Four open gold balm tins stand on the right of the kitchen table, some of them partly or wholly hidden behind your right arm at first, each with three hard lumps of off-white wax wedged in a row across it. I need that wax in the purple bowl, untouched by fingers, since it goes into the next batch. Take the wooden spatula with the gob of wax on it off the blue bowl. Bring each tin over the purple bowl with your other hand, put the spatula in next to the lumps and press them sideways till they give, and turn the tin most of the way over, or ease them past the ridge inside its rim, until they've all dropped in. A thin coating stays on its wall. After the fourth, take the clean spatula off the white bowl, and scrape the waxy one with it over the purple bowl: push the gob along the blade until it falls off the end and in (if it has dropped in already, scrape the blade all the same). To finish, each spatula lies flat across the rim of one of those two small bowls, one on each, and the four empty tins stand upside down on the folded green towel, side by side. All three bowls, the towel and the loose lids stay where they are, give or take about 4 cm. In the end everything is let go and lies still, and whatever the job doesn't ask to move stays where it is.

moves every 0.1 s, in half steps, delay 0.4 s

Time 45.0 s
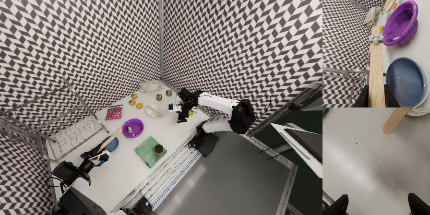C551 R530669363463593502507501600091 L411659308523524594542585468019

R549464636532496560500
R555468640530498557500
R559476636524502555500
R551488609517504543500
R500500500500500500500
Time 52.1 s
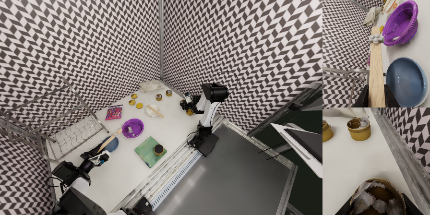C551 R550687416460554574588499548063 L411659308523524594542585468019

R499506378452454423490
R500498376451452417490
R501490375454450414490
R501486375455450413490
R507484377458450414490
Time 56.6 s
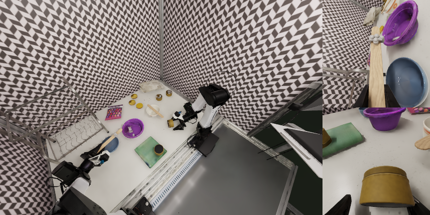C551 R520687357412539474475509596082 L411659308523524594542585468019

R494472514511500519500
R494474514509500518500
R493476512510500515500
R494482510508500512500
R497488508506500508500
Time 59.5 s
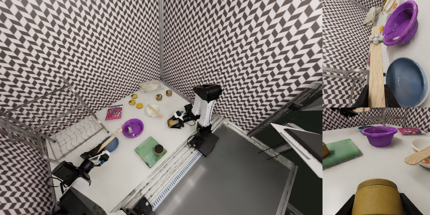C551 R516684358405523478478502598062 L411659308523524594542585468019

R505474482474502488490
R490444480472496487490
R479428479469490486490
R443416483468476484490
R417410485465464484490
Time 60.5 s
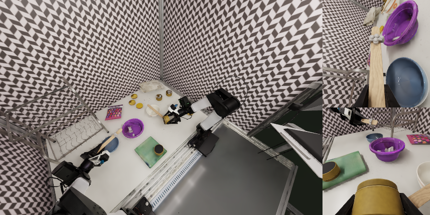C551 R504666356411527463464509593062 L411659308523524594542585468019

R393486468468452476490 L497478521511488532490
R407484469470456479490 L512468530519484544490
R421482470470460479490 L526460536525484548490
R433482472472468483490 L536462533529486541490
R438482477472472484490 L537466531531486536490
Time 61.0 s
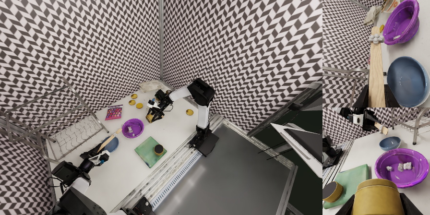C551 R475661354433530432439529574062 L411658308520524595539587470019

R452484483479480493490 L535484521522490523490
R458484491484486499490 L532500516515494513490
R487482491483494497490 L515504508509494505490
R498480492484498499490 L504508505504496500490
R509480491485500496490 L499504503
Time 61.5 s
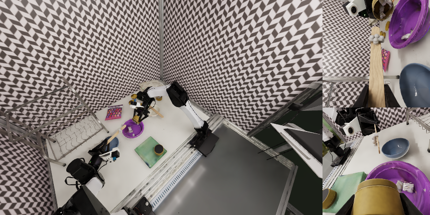C551 R455662353452531418427539557062 L418656313511517598520596481019

R505482493486502498490 L501506502
R504482494487502500490 L501510502
R502482495487502500490 L502510499497498495490
R502484495488502499490 L502510499
R501490497491502500490 L504508500
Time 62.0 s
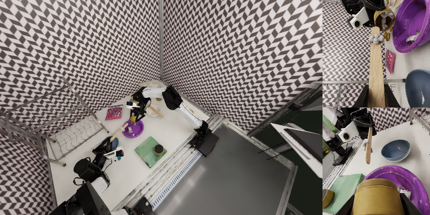C551 R449663353458530414424540551062 L422654315509511599513598488019

R500494500 L504506500
L502504499
hold
hold
hold
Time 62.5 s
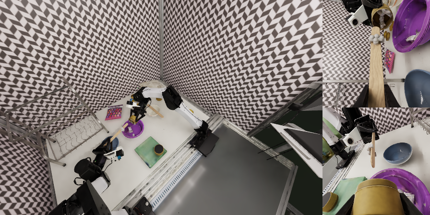C551 R449661352457526413425543550062 L421655315508511599515598488019

hold
hold
hold
hold
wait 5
L501498511503496496490
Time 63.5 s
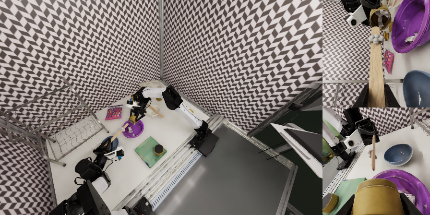C551 R449660352457525413425543549062 L422656315508512599515598487019

L502500521505492491490
L510506535506492484490
L517508545506492479490
L519506544506494481490
L517498540506494484490
L509492531506494490490
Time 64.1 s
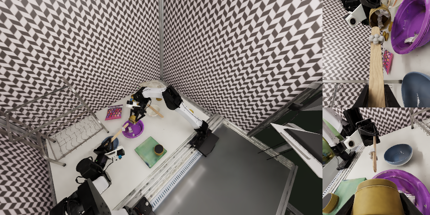C551 R449660352457525413425543549062 L423657317508512599519597486019

L506492526505496493490
L498484519505496496490
L493474517
L490468516
L488462517506496504490
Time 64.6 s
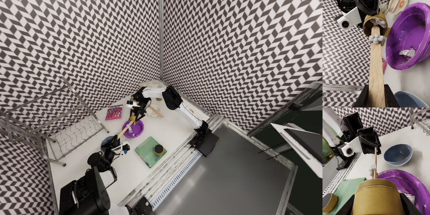C551 R449660352457525413424543550062 L429662323509513599531594484019

R502502495 L494460521505496506490
R502502495 L499458525505498506490
R501500493 L502470526502498508490
R500498491 L505480524497500508490
R498498487 L505482515487506515490
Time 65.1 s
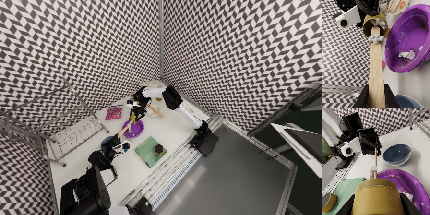C551 R449660353456525414424542550062 L429662325510515598534592482019

R497494486 L507484510474512519490
R497490484 L504474509469516524490
R497490484494498501490 L504474509468516525490
R497488484494498501490 L504466513473516527490
R497488484494498501490 L504456518478514528490
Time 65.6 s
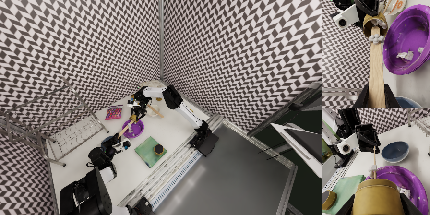C551 R450662354456527414425542552062 L429662326511521597533591476019

R497488484494498501490 L507464519488510521490
R497488484494498501490 L510472515501506515490
R497488484494498501490 L511480513505504511490
R496486487 L511480514507504510490
R496486487 L511480514508504507490
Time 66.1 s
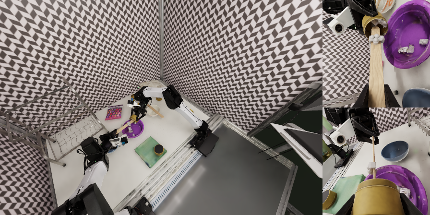C551 R450662354456527414425542552062 L428655329514538591518590460019

R496484487 L511478514508504507490
R497482488 L510478515508504507490
R497482488 L510478515508504507490
R497482488 L511478514508504507490
R497482488 L511478514508504507490
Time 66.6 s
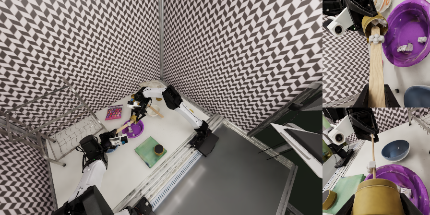C551 R450663354457527414426543551062 L427655329514541590516589457019

R497482488 L510478515508504507490
R495482489 L510478515508504507490
R495482489 L510478515508504507490
R495482489 L510478515508504507490
R495482489 L510476515508504507490
R495482489495498504490 L510476515509504509490
R495482489495498504490 L500464500529502504490
R495480489498498505490 L491450482547502500490
R495480489498498505490 L480460463552498497490
R496482500499500507490 L474462455552496497490
R499486516501504506490 L476458465550496507490
R502498528504506503490 L478460473547494515490
R504502531505506502490 L490470476541496516490
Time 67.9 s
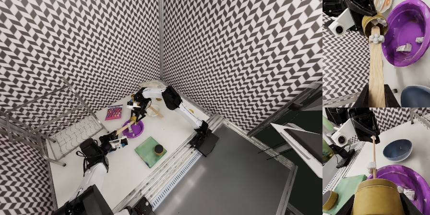C551 R450663352458527413426545550062 L427656327514537592517590461019

R505502529505506502490 L495478476537498516490
R503502521505504502490 L496490478525498510490
R503504510 L495500480516498506490
R500502500 L498492487512500505490
L499490494509500505490
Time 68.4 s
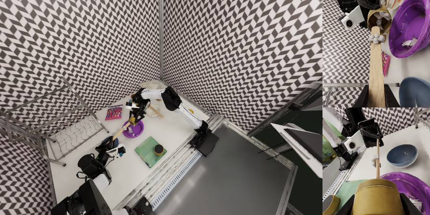C551 R449660348459523412424545547062 L424657318509516598521596482019

L500488496506500504490
L501490497505500502490
R502496499 L500494496
L500494496
L501496497
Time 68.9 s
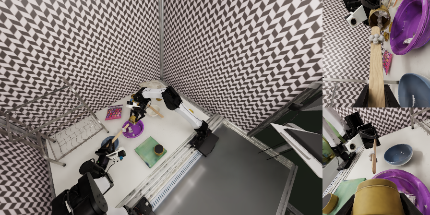C551 R449661351457523413424544549062 L423659315507509599519598490019

hold
hold
hold
hold
hold
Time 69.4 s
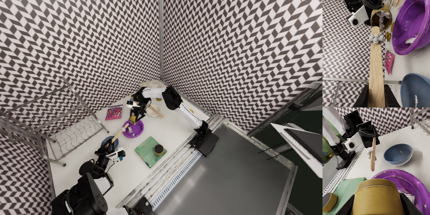C551 R449660352457525413424542549062 L423658315507507600518598492019

L500506509497498495490
L499512521497496488490
L507516537496494482490
L513514549495494480490
L516502552499496485490
L514496547498496487490
L509500536497496490490
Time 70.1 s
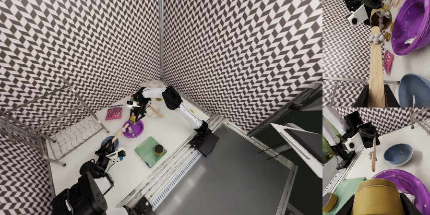C551 R449660352457525413424542549062 L423659316507508599522597491019

L508500530497496493490
L498494523497496495490
L494486521
L488480517
L490476516
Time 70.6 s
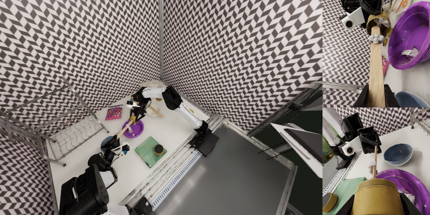C551 R449660352457525413424542549062 L428661323509509599530595488019

L497472521499498503490
L502470528
L509484527494500505490
L510502522489502505490
L512508510476508510490
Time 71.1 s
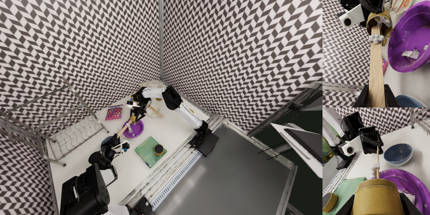C551 R449661352457525413424543549062 L428661325508512599534593486019

L512512503463514516490
R496496497 L512502501459516520490
R496496497 L513502498455518522490
R498496496 L512492503461518521490
R498496496 L511478508467516523490
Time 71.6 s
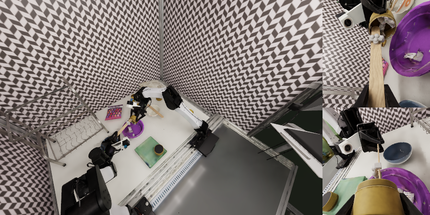C551 R450661352457526413425543550062 L428659328509516598532593482019

R496496497 L514490506479512517490
R498496496 L518500505490508512490
R498498496 L518506500495506509490
L513502500497504508490
L508502498498502505490
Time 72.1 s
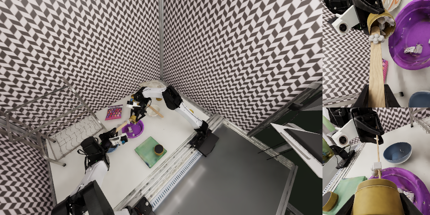C551 R450661352457526413425543550062 L427654331513532594519592466019

R500502504 L508502498
R499504503 L508500498
R499504503 L506500499
R499504503 L506498499
R499504503 L504496500
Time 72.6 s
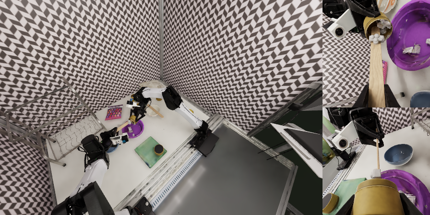C551 R449660351457524413424543549062 L428654331514536592515591462019

R499504503 L504496500
R499502503 L504498500
L504498500
hold
hold
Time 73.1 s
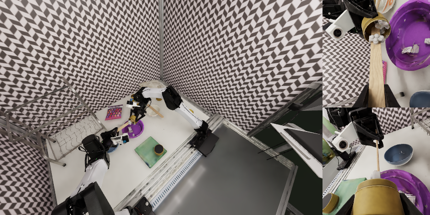C551 R449660351457524413424543549062 L428654331514537592513591462019

hold
hold
hold
hold
R501504502
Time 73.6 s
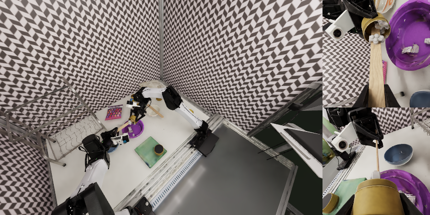C551 R449660352457524413424543549062 L429654331513537592513591461019

R501504502
R500504500 L491484482520500495490
R502504499 L482470467539500492490
R502504499 L472480447543498488490
R502504499 L460480441543496488490
R502504499 L460484437538498495490
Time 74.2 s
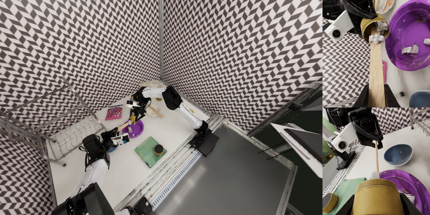C551 R449660352457525413424543549062 L429654331514537592513591462019

R500504500 L461492430531502500490
R504514503520500481490 L459498424528500502490
R506524508541498465490 L453502423524498504490
R505526511560502451490 L457514434517494498490
R501516511574506446490 L459518447510490497490
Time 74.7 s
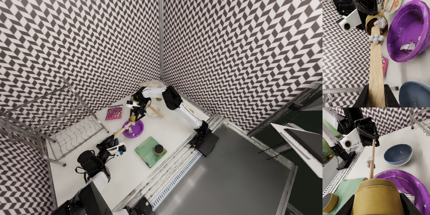C551 R449660352457525413424543549062 L425657319513519597522595478019

R498506510579514448490 L472510469505492497490
R495496513583522451490 L481502485504496500490
R494492521585530456490 L488498495
R493492526587536460490 L487502495
R492492529588542466490 L485506496500494496490
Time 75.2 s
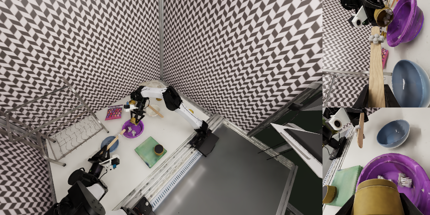C551 R450667352468554422435547560062 L418660305510510599524596488019

R491490531589546472490 L482508495500492496490
R488486526587548482490 L485506496500494496490
R486482522584546490490 L488502497499494498490
R485478514571536499490 L493500499
R486478509555528504490 L494498501
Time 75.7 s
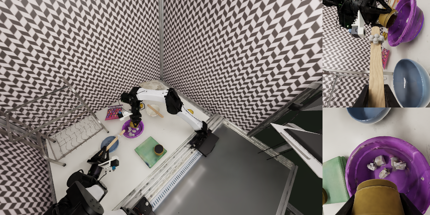C551 R450670349484590460456530585062 L417660305511508599523597489019

R502470513535518508490 L496498500
R513460514520510510490
R525448515512506510490
R524438513509504514490
R512446512509504514490
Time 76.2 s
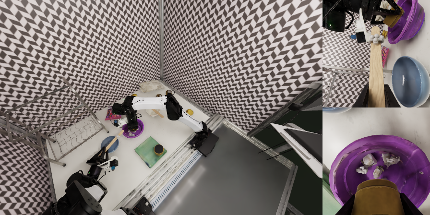C551 R448673345491600500472498596062 L416661304509508599525596490019

R502460513508504512490
R494472514508504512490
R494478514509504509490
R494478514509504509490
R491474513507504510490
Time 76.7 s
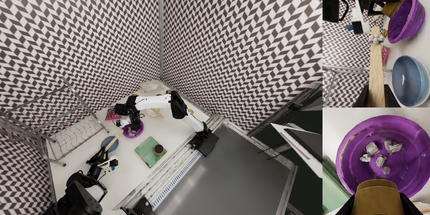C551 R454669344492600503474495596062 L416661304508509599525596489019

R492476511507504510490
R495480507504502509490
R496488506
hold
R498506501
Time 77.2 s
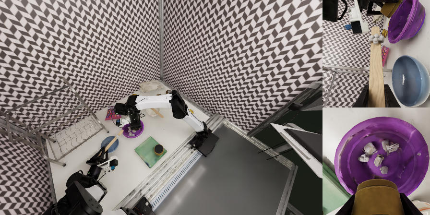C551 R454668345490599505475493597062 L416660304508509599525596489019

R500506500
R502506499
R503506501
R503506501
R502506499
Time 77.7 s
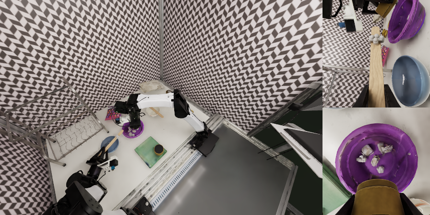C551 R453665346486599507476490597062 L416660304508509599525596489019

R502506499
R502504499
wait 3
R533490491497504488490
R567478483493506477490
R602470457491510469490
R621462434490514465490
R619474406491514467490
R603490383491512467490
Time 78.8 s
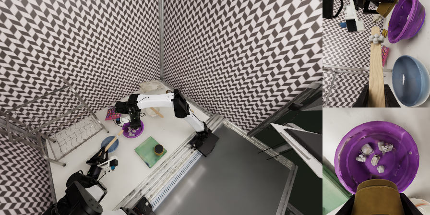C551 R455666346489599507477491597062 L416660304508509599525596489019

R580534381493510468490
R560566391495508467490
R538576432496506478490
R515578466497504486490
R507572488497504490490
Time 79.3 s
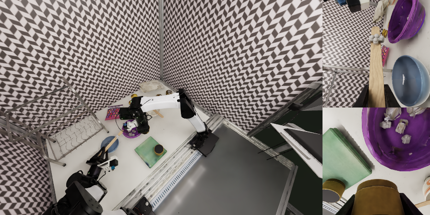C551 R472664333507600504481498598062 L416660304508509599525596489019

R504562494499502494490
R508548494499502494490
R512538497498502492490
R509526496498502492490
R509520496498500492490
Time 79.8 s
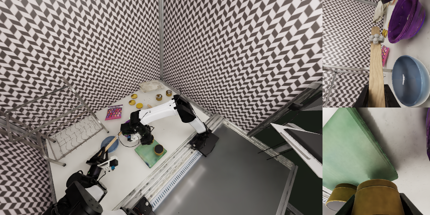C551 R478675322518598503481501598062 L416660304508509599525596489019

R509518496498500492490
R511516495498502492490
R511516495498502492490
R512516497497500490490
R512512497498500492490
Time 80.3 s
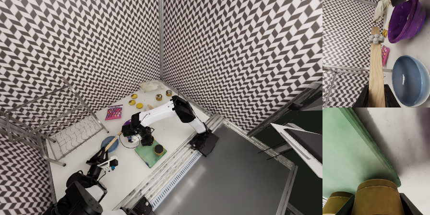C551 R479680322518598503482501598062 L416660304508509599525596489019

R510506497499500494490
R508500498
R506498499
R506498499
R504498500
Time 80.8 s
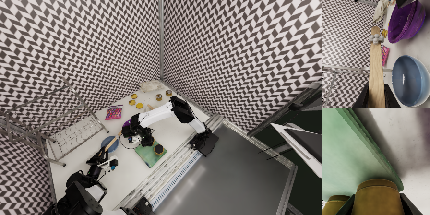C551 R479682322521598502482502598062 L416660304508509599525596489019

hold
hold
hold
hold
hold
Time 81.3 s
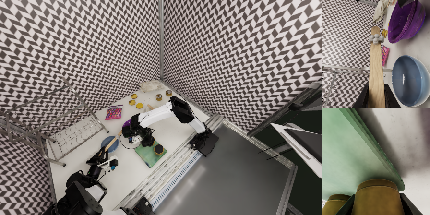C551 R480682322522598502482502598062 L416660304508509599525596489019

R497506499
R497512499
R498512501500500500516
R498512501500500500516
R496510500499500503515
R496508500
R495508498
R493504499
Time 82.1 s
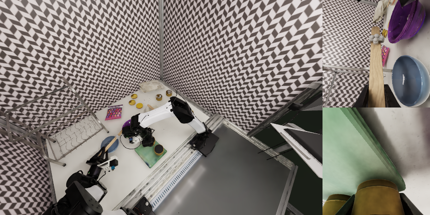C551 R480682322523597502482502598069 L416660304508509599525596489019

R500458500500498500500
R512416503501494493500
R518400542499492498500
R521402583496492506500
R535428623491502518500
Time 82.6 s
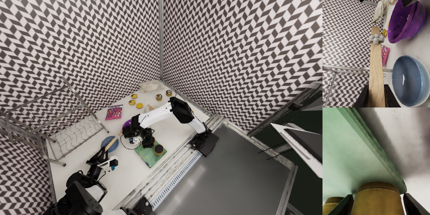C551 R480683322523597502482502598077 L416660304508509599525596489019

R535444641486512527500
R535458641479524544500
R522466636476532561500
R520470637479534570515
R513466641485534579515
